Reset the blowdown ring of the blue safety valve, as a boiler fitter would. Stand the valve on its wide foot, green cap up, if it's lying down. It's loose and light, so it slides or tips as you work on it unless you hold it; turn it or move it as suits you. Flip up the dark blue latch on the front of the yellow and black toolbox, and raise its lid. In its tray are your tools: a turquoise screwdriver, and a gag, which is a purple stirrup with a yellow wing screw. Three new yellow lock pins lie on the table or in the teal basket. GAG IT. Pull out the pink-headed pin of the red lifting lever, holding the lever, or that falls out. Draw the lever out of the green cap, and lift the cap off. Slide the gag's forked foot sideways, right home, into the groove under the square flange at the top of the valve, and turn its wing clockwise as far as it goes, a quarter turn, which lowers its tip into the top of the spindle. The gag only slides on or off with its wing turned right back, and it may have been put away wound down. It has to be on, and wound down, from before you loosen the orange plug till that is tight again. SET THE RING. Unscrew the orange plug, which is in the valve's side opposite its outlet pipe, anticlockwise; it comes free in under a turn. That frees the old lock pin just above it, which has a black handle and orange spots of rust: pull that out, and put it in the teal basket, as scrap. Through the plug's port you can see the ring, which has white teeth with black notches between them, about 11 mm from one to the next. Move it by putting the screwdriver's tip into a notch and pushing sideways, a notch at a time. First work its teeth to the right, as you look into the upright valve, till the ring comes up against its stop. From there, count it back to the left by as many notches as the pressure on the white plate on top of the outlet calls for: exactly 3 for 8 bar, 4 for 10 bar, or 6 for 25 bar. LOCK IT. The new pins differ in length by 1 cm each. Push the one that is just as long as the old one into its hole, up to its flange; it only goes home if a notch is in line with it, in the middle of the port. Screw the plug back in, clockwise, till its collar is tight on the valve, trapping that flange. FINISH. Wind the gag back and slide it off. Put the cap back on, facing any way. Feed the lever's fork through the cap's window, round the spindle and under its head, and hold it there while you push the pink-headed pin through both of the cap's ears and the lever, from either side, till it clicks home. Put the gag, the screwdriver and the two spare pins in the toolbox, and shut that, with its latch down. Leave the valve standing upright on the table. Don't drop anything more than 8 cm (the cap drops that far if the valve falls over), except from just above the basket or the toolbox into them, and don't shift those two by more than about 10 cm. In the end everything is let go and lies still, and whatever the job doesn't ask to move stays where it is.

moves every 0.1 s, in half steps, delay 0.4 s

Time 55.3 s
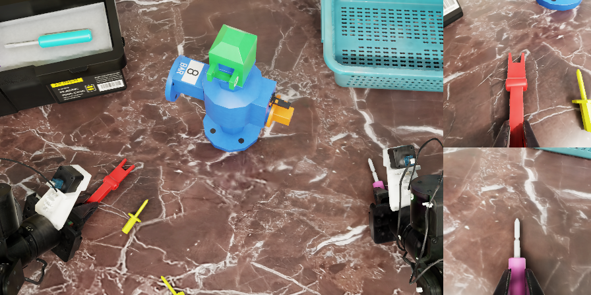C566 R559710323488569572598499518016 L441711320550560562577501437013

R500506496
R500506496
R500506496
R500506496
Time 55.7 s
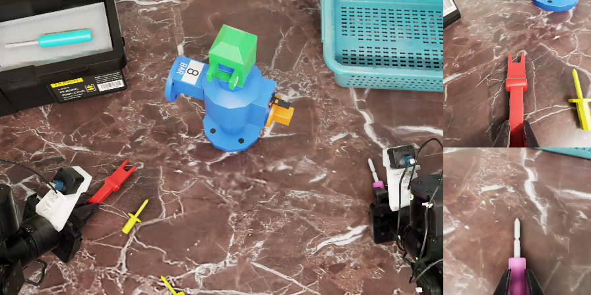C566 R559710323488569572598498518016 L441711320551560562576501436013

R500506496
R500504496
R500506496
R500504496
R500504496
R498504496
R498502496
R498502496
R498504496
R499500498500500500519 L500500500500500500521
R500500500500500500519 L500500500500500500521
R501498502500500500516 L500502500500500500518
R497488512505498502500
R497458504505498502500 L489458487
R498430492505498502500 L479414475
R497416493508498503500 L482418477
R496410506512498503500 L498458479495504498500
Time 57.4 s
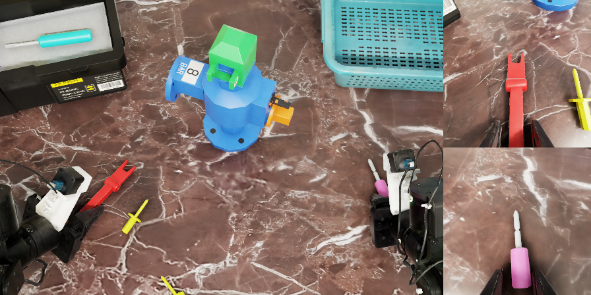C566 R560712321489571569599498517033 L441711319551560562576501436033

R493428521513498505500 L512518470479506497500
R492444529515498504500 L512534470476504496500
R463416551521482506500 L509512482489504496500
R434378579527466509500 L505500493
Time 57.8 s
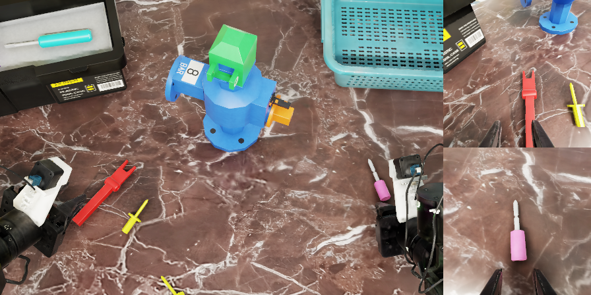C566 R561707316490574567599498517033 L437697320548554569578509438033

R411344601533452513500 L505496496
R399338603534446515500 L506494499
R396348588528442513500 L505494502
R394354580527440514500 L502492504
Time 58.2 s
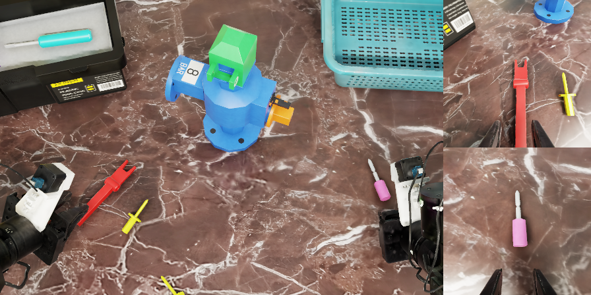C566 R560705314488578562598499520033 L437701317549560563578502437033

R395352577527440514500 L500492504
R394350576529438515500 L500494504
R393350572529438515500 L500496504
R394350569529438515500 L499498503
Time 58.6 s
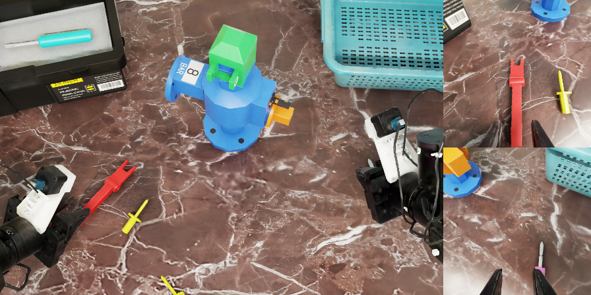C566 R548688326470573561591503542033 L438701316550561561577500436033

R395350567528438516500 L497498504
R395350564528438516500 L499498503
R396352560526438516500
R395356553525436515500
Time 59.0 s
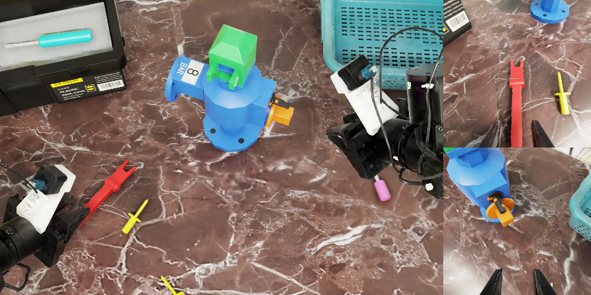C566 R534672336451570552576505565033 L438701316551560562577500436033

R424392532522452514500
R454428511519468511500
R477458493515482508500
R482458504518488509500
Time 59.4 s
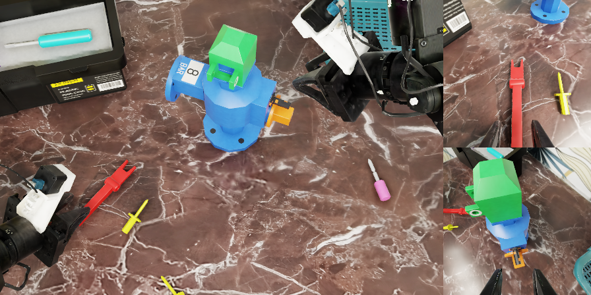C566 R520655347435565539555506583033 L438701316551560562577501436033

R482452513520492510500
R482450518523492511500
R483450519522494509500
R485456520520496508500
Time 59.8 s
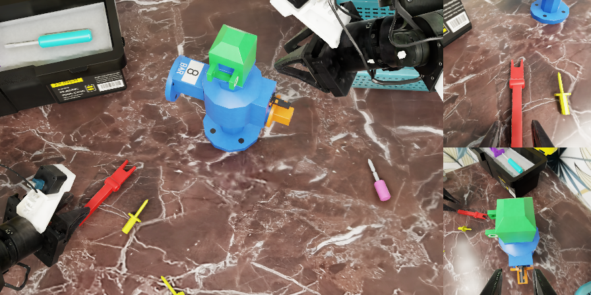C566 R515650348429564529544507590033 L438701316551560562577501436033

R490468516516498506500
R494486512509500505500
R499496507
hold
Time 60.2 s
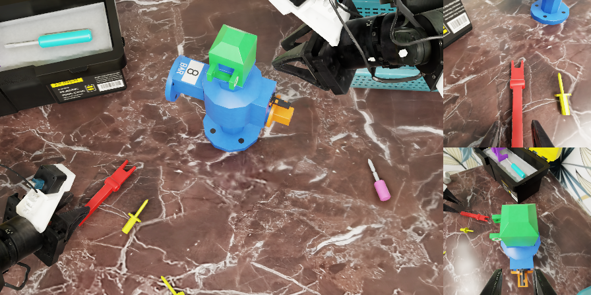C566 R514646348427561530541505591033 L438700316551560562577501436033

R502504499
R504506498
R503506496
R503506496
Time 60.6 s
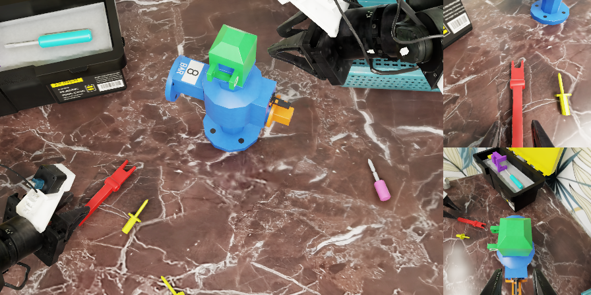C566 R512643350425557533540500592033 L438700316551560562577501436033

R503506496
R504506498
hold
hold
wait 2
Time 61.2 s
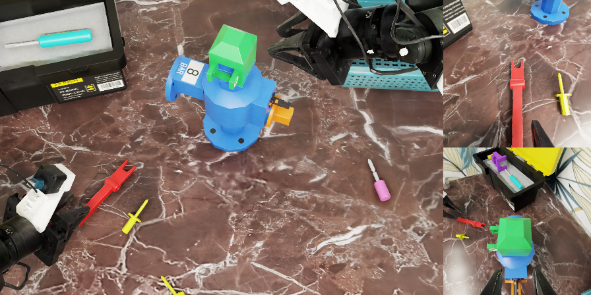C566 R512643350425557532540500592033 L438700316551560562577501436033

R478512506500502500540
R461522512500502500540
R452528516502502499525
R462524518
R473530526
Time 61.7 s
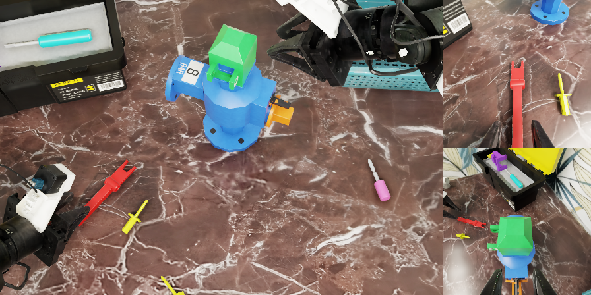C566 R512644350425557532540501592042 L438700316551560562577501436033

R478532528500506496500
R476534527
R477532522
R479526521
